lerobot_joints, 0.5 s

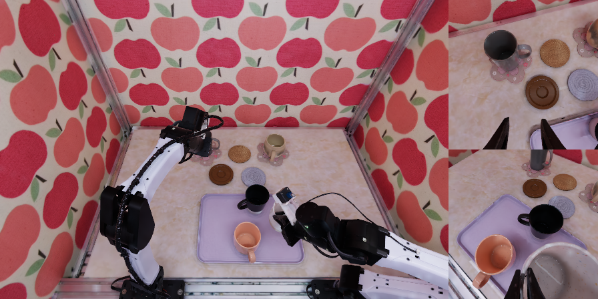R joints 64 50 45 -38 18 17, 167 -84 213, 59 49 -65, 63 -78 -2, 8. L joints -19 100 93 -46 -1 -3, 439 158 222, 57 -18 -80, -28 -96 1, 34. Camera -128 77 882, 64 0 -77, 0 -100 0
{"right_j1.pos": 63.8, "right_j2.pos": 50.0, "right_j3.pos": 45.2, "right_j4.pos": -37.7, "right_j5.pos": 17.9, "right_j6.pos": 17.3, "right_grip.pos": 8, "left_j1.pos": -18.7, "left_j2.pos": 99.7, "left_j3.pos": 92.8, "left_j4.pos": -46.0, "left_j5.pos": -1.4, "left_j6.pos": -3.2, "left_grip.pos": 37}

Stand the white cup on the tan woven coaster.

{"right_j1.pos": 48.4, "right_j2.pos": 58.5, "right_j3.pos": 55.8, "right_j4.pos": -32.4, "right_j5.pos": 6.6, "right_j6.pos": 6.1, "right_grip.pos": 0, "left_j1.pos": -24.3, "left_j2.pos": 90.8, "left_j3.pos": 81.2, "left_j4.pos": -51.9, "left_j5.pos": -2.9, "left_j6.pos": -5.4, "left_grip.pos": 37}
